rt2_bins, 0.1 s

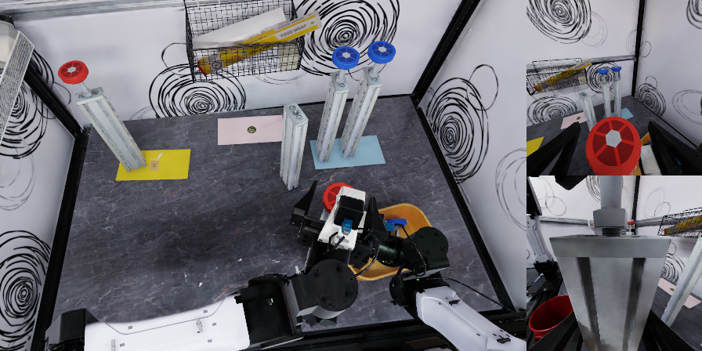R 250 -116 230, 31 95 3, 95 -31 2, 61. L 247 -121 388, 95 -32 -2, -32 -95 -3, 92. Camera 15 4 865, 50 1 -87, -1 -100 -1

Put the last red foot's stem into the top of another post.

0 128 128 128 128 128 128 147 127 128 128 128 128 141 46
